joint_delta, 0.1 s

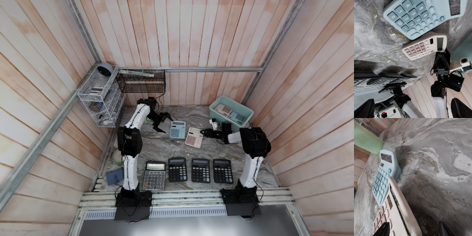R joints 3 118 51 27 -49 19, 431 -155 39, 47 78 -41, 37 -60 -71, 53. L joints -10 126 119 -82 44 -56, 401 112 170, -11 -68 -73, 73 -55 40, 86. Camera -120 66 893, 63 -2 -78, -3 -100 0

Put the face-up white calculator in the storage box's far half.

R511515508523507508501 L500500500500500500501
